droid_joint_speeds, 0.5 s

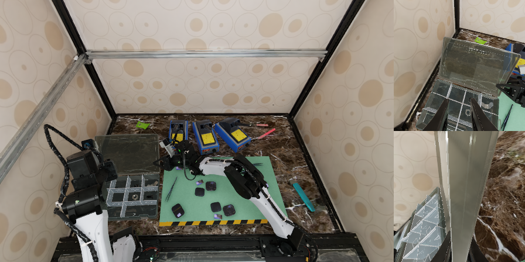R joints 49 144 99 24 -35 29, 360 242 74, 9 96 -28, 73 -25 -64, 15. L joints 23 44 63 -56 3 1, 228 385 290, 75 26 -61, 33 -94 0, 27. Camera -118 64 898, 63 -2 -77, -2 -100 1

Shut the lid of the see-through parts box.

[0.16, -0.14, -0.46, 0.73, 0.35, -0.94, 0.89, 0.00, 0.00, 0.00, 0.00, 0.00, 0.00, 0.71]
